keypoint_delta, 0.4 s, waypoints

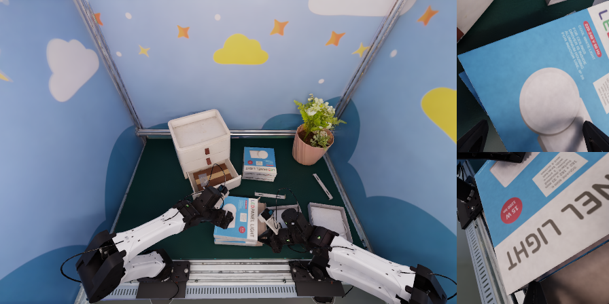R 138 802 227, -77 63 9, 49 50 71, 0. L -16 786 323, 48 82 32, 80 -26 -54, 92. Camera 897, 1 76 65, 100 -1 0

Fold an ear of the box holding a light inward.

R520491519498497502498497502 L493516495487518488475509490
